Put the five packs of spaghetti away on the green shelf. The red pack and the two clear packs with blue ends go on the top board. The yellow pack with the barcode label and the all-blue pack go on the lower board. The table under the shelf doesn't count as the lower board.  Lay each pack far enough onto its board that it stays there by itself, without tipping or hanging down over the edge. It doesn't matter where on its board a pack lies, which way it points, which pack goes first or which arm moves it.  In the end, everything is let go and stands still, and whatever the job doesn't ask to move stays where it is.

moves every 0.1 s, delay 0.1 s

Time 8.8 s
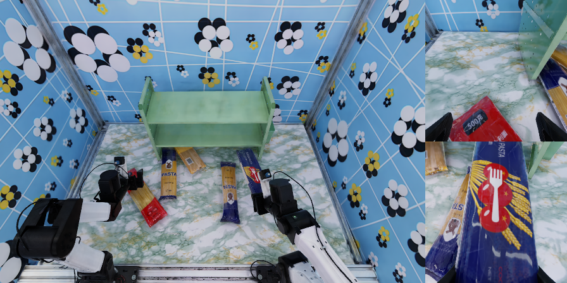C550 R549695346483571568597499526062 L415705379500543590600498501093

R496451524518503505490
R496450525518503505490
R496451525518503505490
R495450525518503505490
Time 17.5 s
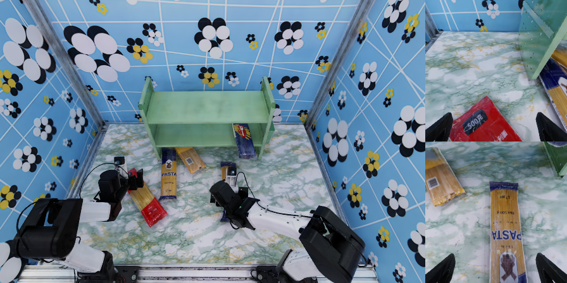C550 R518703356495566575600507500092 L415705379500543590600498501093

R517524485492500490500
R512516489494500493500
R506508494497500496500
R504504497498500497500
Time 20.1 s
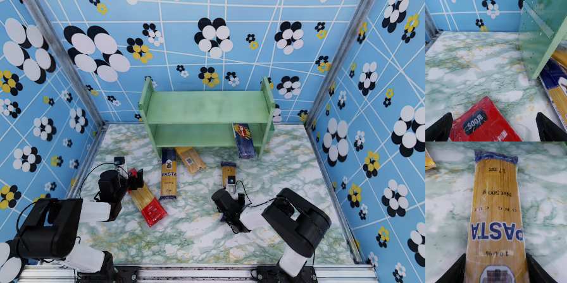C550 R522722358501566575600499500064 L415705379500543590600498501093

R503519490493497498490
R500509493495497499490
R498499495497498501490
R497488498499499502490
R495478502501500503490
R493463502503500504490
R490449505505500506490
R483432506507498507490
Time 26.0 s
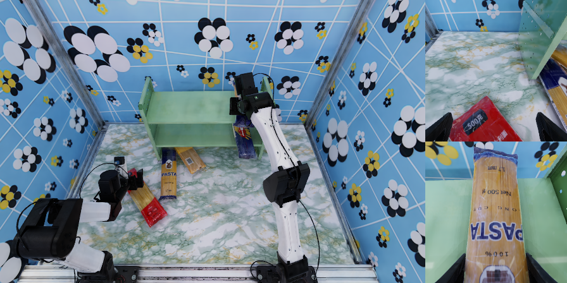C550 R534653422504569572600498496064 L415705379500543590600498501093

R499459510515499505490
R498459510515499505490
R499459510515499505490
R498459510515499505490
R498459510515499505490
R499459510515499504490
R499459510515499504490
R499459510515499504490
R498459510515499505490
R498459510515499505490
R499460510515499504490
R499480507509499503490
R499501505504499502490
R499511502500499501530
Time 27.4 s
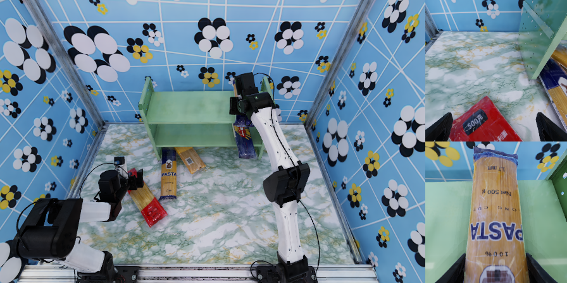C550 R533653423503568573600499497064 L415705379500543590600498501093

R500517497495499500530
R500519497494499499525
R500522495492499499500
R500515487492499499500
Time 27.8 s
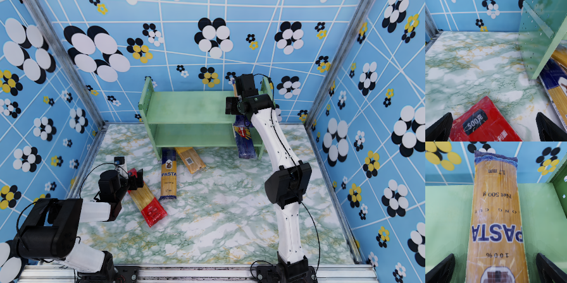C550 R533653424503566575600500497092 L415705379500543590600498501093

R500508480492499499500
R499495463493498499500
R498482447493498499500
R489476430496496499500
R475474421501494500500
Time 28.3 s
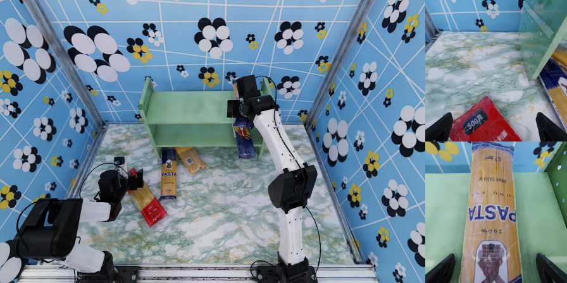C550 R534651416503569572600498498092 L415705379500543590600498501093

R462493419503492500500
R456506428506491501500
R453530449507490502500
R453547465508489503500
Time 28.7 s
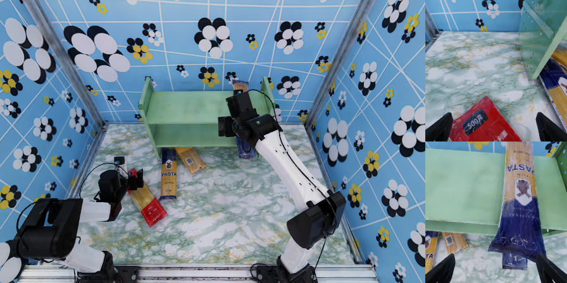C550 R522647389495566575600497510092 L415705379500543590600498501093

R454560483509488503500
R454562493510487505500
R453559504512487506500
R452555508513485507500
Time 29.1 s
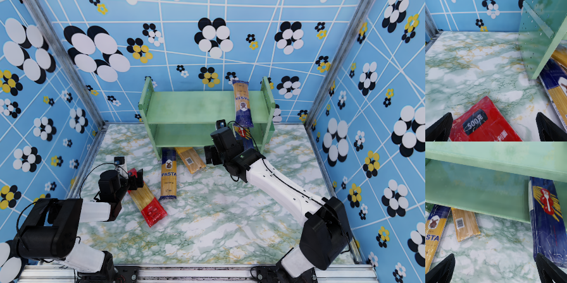C550 R510669380485563576597496522092 L415705379500543590600498501093

R449557515513483508500
R447566518511481507500
R449564525510480507500
R449557529511479507500
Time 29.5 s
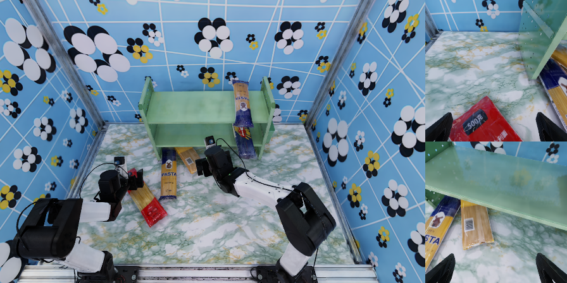C550 R498691384472555579594498535092 L415705379500543590600498501093

R455543530510481508500
R462534529510483508500
R471518526508487507500
R476510522507490506500
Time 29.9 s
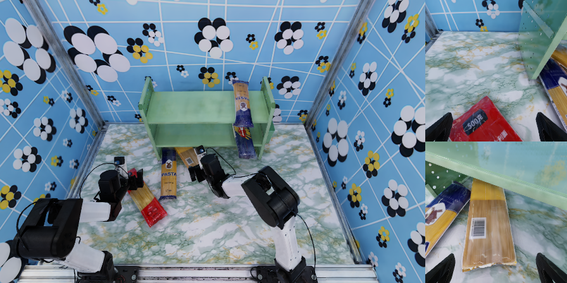C550 R487710392458550576587499549092 L415705379500543590600498501093

R482504511505493504500
R488504504502494503500
R493507500500496501500
R495508499499496500500
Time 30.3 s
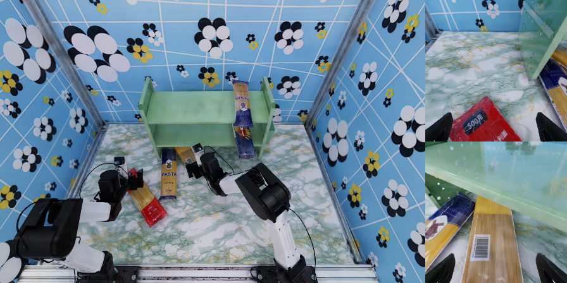C550 R482709396452543577585500553092 L415705379500543590600498501093

R496510499498497500500
R497511499498497499500
R497511499498497499500
R497511499498497499500
R497511499498498499500
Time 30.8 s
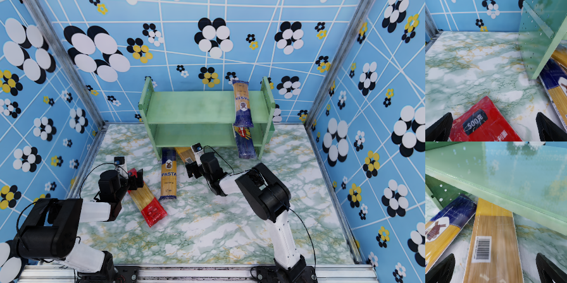C550 R482709397452542577585500553092 L415705379500543590600498501093

R497512499498498500500
R497511499498498500500
R497512499498498499500
R498513498497498499500
R498513498497498499500
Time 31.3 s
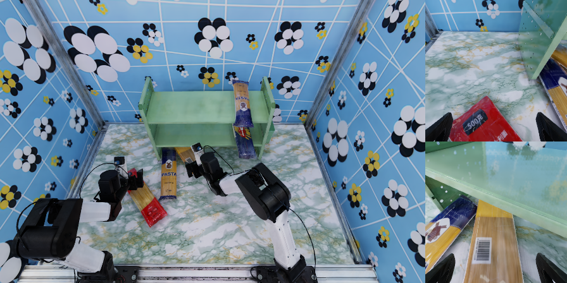C550 R482708397451541577585500553092 L415705379500543590600498501093

R498513498497498499500
R498513498497498499500
R498513498497498499500
R498513498497498499500
R498512498497498499500
R498509499
R499504500
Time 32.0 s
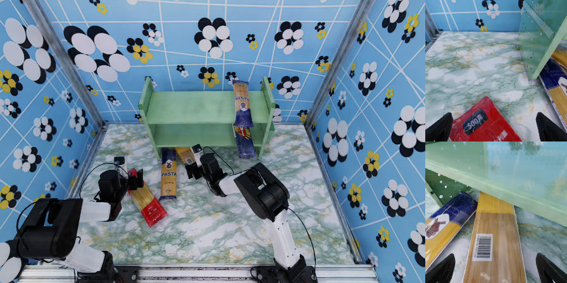C550 R482711396451543576584500554092 L415705379500543590600498501093

hold
hold
R500502500
R500502500
R497505506
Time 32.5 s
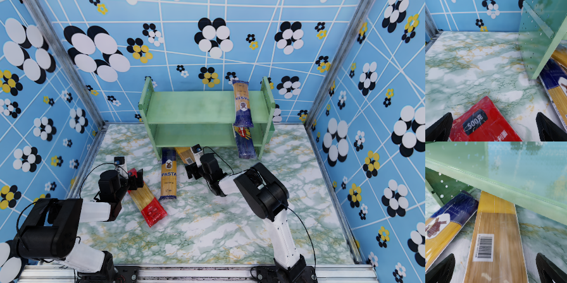C550 R481711396450543575584501555092 L415705379500543590600498501093

R495509511500499499500
R494521513
R495531510
R496533506
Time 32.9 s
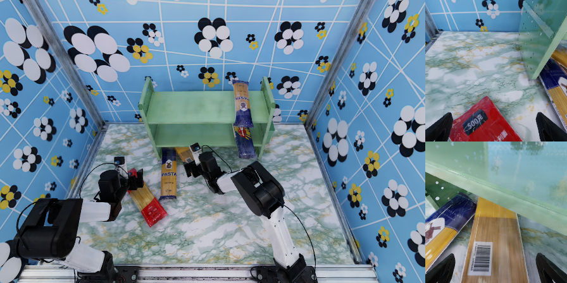C550 R479714400450543575583500555092 L415705379500543590600498501093

R496527504
R495515505
R496510504503500501500
R498513502
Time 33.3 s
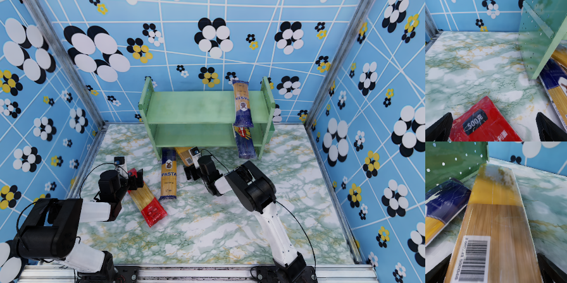C550 R478723402450543575583500555092 L415705379500543590600498501093

R500516499
R501520498
R502523497497500497500
R503524496497500496460
